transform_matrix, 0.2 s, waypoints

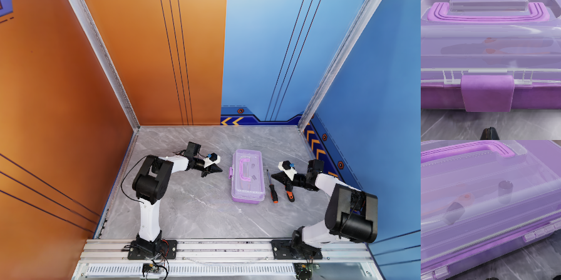R 298 -259 107, 43 79 -44, 88 -48 0, 0. L 343 10 91, -10 -93 -35, -99 11 -1, 0. Camera -126 57 880, 65 0 -76, 0 -100 0
right matrix: 0.219 0.875 0.432 0.298 0.387 -0.484 0.785 -0.259 0.896 -0.005 -0.444 0.107; gripper: 0.000
left matrix: -0.051 -0.994 -0.101 0.343 -0.347 0.113 -0.931 0.010 0.936 -0.012 -0.351 0.091; gripper: 0.000

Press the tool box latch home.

right matrix: 0.219 0.875 0.432 0.298 0.386 -0.484 0.785 -0.259 0.896 -0.005 -0.444 0.107; gripper: 0.001
left matrix: -0.039 -0.994 -0.106 0.344 -0.354 0.113 -0.928 0.011 0.934 0.002 -0.356 0.073
